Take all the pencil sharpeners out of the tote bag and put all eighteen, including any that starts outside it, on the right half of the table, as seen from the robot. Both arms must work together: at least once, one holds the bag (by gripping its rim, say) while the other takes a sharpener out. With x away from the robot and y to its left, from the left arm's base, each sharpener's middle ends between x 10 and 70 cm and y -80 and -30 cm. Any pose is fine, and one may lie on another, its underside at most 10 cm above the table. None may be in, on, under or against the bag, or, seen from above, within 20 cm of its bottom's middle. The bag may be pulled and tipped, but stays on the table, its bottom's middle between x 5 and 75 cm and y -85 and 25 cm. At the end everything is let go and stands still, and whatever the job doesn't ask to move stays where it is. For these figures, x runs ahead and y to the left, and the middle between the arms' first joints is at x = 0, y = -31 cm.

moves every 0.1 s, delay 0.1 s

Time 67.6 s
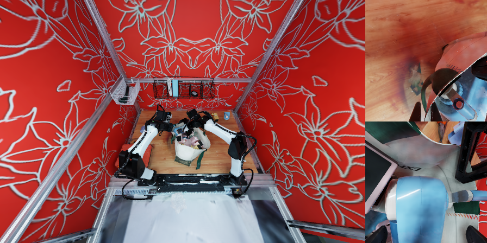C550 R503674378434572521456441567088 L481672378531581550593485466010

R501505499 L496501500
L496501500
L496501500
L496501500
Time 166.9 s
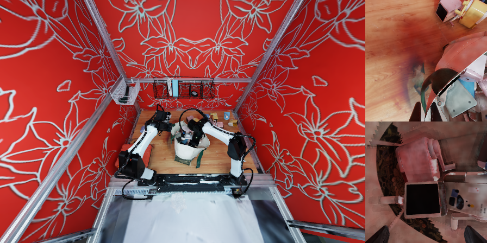C550 R524690340469589466532543584084 L479672378529581551594487469010

R500497497497498503500
R502498498497499501500
R503499498497499501500
R503499498497499500500
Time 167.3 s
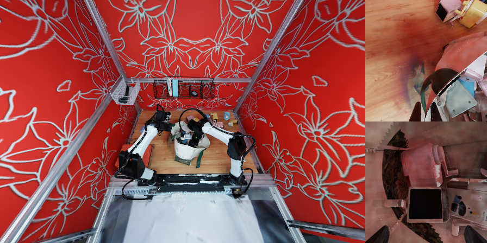C550 R522690340466587465528545585084 L479672378529581551594487469010

R503500498
R502500498
hold
hold
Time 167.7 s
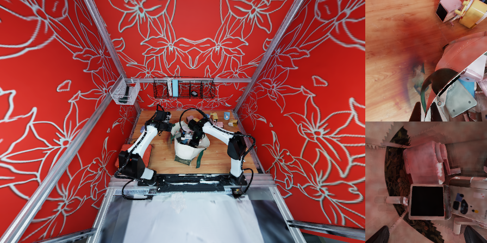C550 R523690339466586462527547584084 L479672378529581551594487469010

hold
R499498502
hold
hold
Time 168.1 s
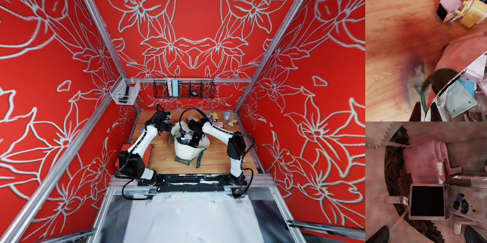C550 R523690339466586462527548584084 L479672378529581551594487469010

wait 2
R500510496498500498500
R500519491495500495500
R498526487494500495500
R496530485494501494500
R493528483496501496500
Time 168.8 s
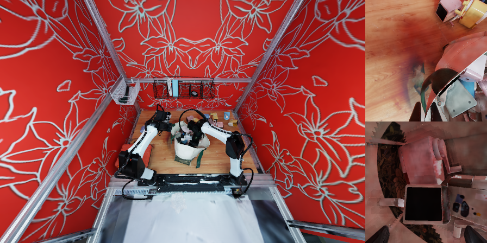C550 R523693339469586459529550582084 L479672378529581551594487469010

R490524485
R493517489
R495510494
R497507497
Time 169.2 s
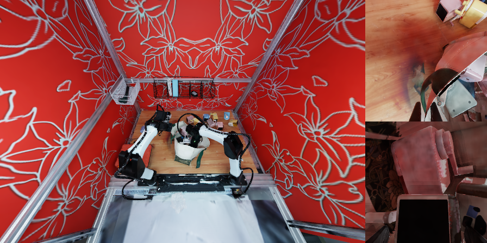C550 R522699335471585457530551581084 L479672378529581551594487469010

R498507496
R499507495
R499507495
R499507495
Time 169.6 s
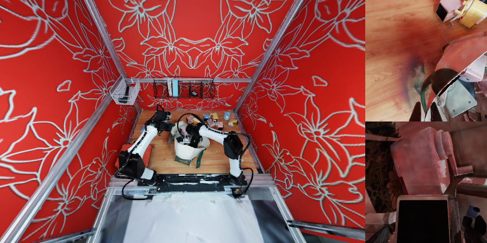C550 R522699335470585457531551580084 L479672378529581551594487469010

R499507496
R499507496500499499460
R499507495500499500460
R500505495500500499460
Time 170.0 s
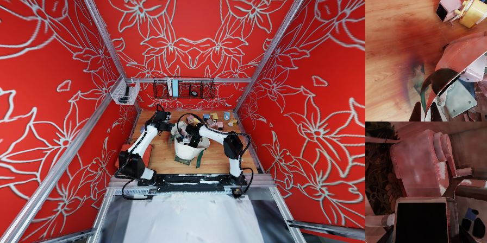C550 R521699335470585458530551581064 L479672378529581551594487469010

R501505495499500499460
R501505495499499498460
R501505495499499498460
R502494500499502500490
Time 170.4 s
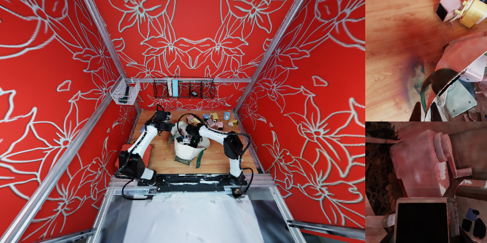C550 R521699335469585458531551580060 L479672378529581551594487469010

R503483505500504501490
R503470510500507502490
R504458515500509504490
R505442520502512506490
R508431522503514508490
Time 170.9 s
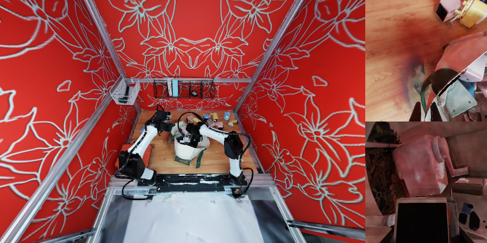C550 R521696337468585458534552579060 L479672378529581551594487469010

R513421521509515508490
R518413520514515508490
R526411512521514506490
R533414508527514502490
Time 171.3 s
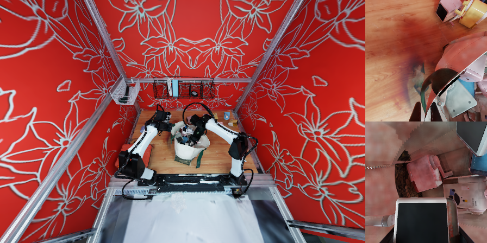C550 R523677344456585471541548578060 L479672378529581551594487469010

R543423499531516498490
R550429495534518495490
R555438489533519494490
R557446481530520494490
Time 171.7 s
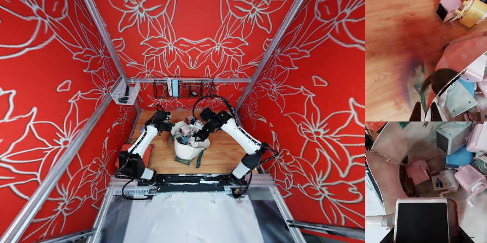C550 R533657344454589497550528582060 L479672378529581551594487469010

R552460481524519495490
R547468485520519497490
R532479495514515499490
R519487503509511499490
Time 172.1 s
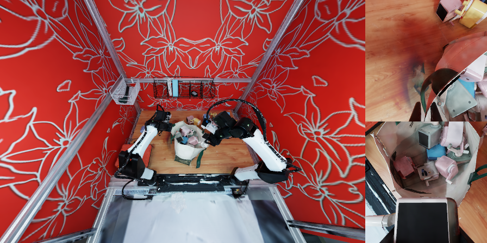C550 R547643334459588525561506579059 L479672378529581551594487469010

R510491508506508500490
R505492508506505501490
R503491507506504502490
R503490507506503502490
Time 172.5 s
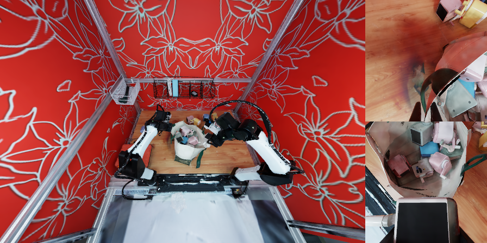C550 R551642333463588531566502575059 L479672378529581551594487469010

R502490506505503502490
R501490505505502503490
R500491503504501503490
R499491502504500503490
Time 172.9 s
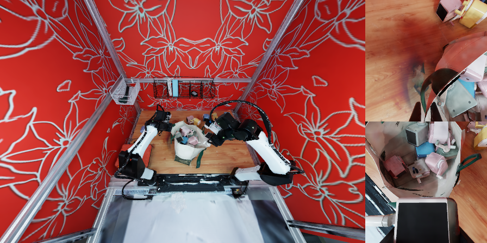C550 R552642334465587533568500573059 L479672378529581551594487469010

R499494501502500502490
R499496501
R499498501
hold
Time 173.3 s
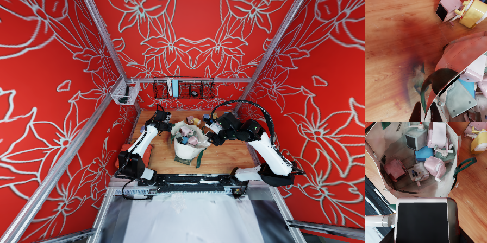C550 R552640334463586536568499573059 L479672378529581551594487469010

hold
hold
R511501507500506501490
R523501514500511501490
R543502524501521501490
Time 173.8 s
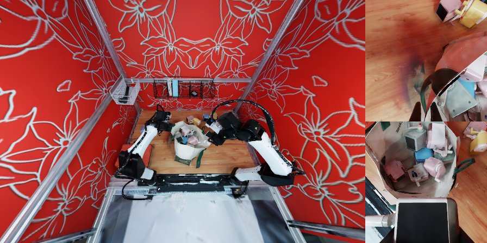C550 R552640335463585536569499573059 L479672378529581551594487469010

R557505529501527501490
R565514532501529501490
R566521534502529501490
R563530535503526500490
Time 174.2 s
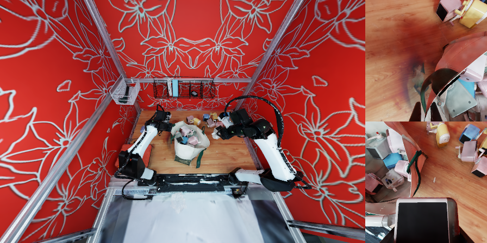C550 R572641345476584549589499545059 L479672378529581551594487469010

R558534536504522500490
R554537537505519501490
R553538539507518501490
R552538540509518501490
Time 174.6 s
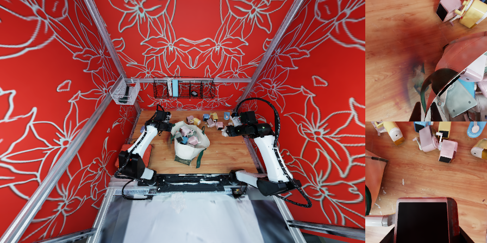C550 R593653355494584555599498514059 L479672378529581551594487469010

R553537541510518500490
R554535542510518500490
R555536544510518499490
R552539544509517499490
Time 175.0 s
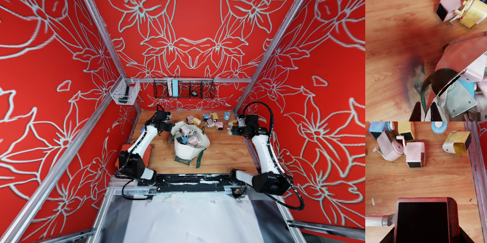C550 R609665363506581558600498492059 L479672378529581551594487469010

R548541541508516499490
R538541537508513499490
R530541534507510499490
R519540528506505499490
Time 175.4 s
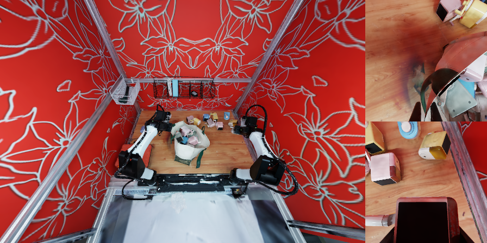C550 R624681375516579560597499475059 L479672378529581551594487469010

R512539524505503499490
R508532517505502499490
R506526513504501499490
R504522509503501499490
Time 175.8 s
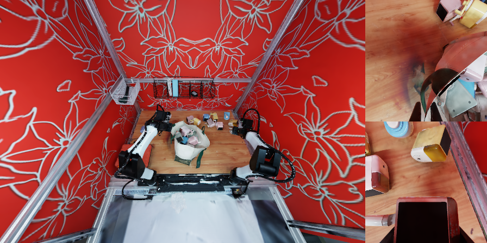C550 R627693381518577561596499472059 L479672378529581551594487469010

R503522508
R502526505
R501528504
R501522501500501500522
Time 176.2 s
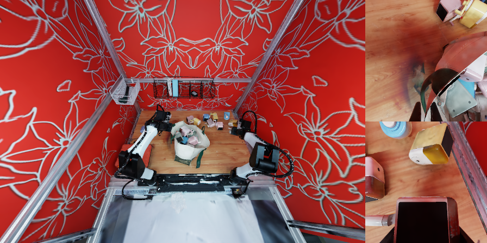C550 R628698384519575563596499472059 L479672378529581551594487469010

R502514500500501500522
R501508499500501500519
R500510496
R499513493497501501500
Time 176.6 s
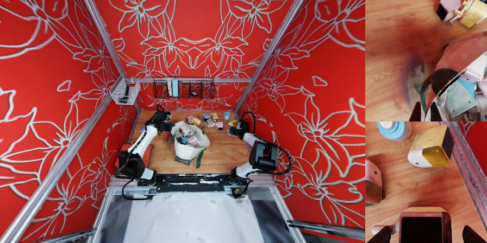C550 R628700386520573565596499472080 L479672378529581551594487469010

R500514492496501501500
R498502488496501501500
R496488485496500501500
R495468481497500501500
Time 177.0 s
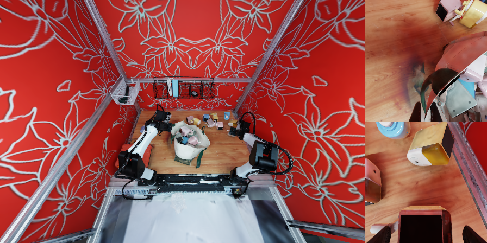C550 R628701385520574564596500471080 L479672378529581551594487469010

R496448479498501501500
R488433478498498500500
R478431474495494501500
R459446467489488501500
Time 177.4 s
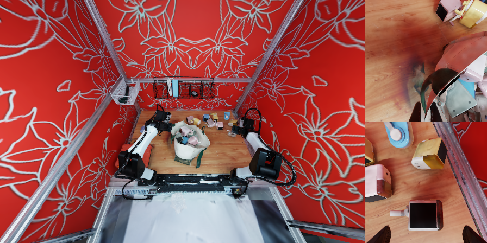C550 R627688382520574565596500471080 L479672378529581551594487469010

R442460462485482501500
R431472460482477501500
R430476458481476500500
R432474458482475499500
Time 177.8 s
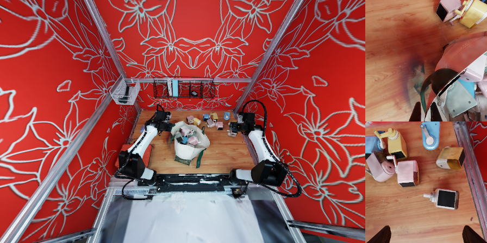C550 R610668375508577563599499489080 L479672378529581551594487469010

R433473457483475498500
R435474457483475498500
R436477458483476497500
R437483459483476496500
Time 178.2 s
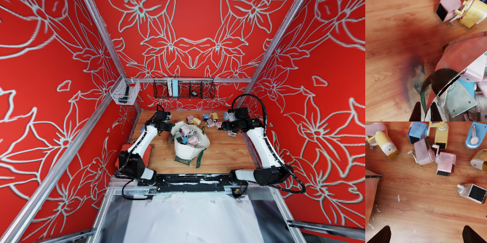C550 R587655367492583555598498517080 L479672378529581551594487469010

R438486458484476496500
R439489458487476496500
R439491459490476496500
R439494461492476497500
